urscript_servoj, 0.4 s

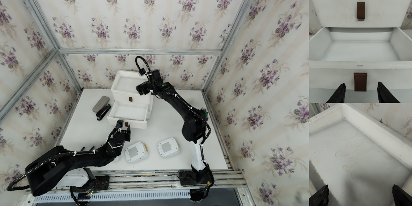R joints 28 122 118 -31 -4 -7, 517 -1 271, 70 46 -55, 59 -81 7, 89. L joints -51 76 17 41 -38 -13, 290 116 137, 95 -17 -24, -18 -98 0, 43. Camera -145 -16 882, 64 -7 -77, -6 -100 3
servoj([0.4844, 2.1355, 2.0600, -0.5359, -0.0639, -0.1264]) # right
rq_move(18) # right
servoj([-0.8835, 1.3303, 0.2956, 0.7180, -0.6589, -0.2205]) # left
rq_move(140) # left

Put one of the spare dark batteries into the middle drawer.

servoj([0.4818, 2.1527, 2.0388, -0.5885, -0.0630, -0.1156]) # right
rq_move(15) # right
servoj([-0.9159, 1.2760, 0.2678, 0.6515, -0.6865, -0.2393]) # left
rq_move(139) # left
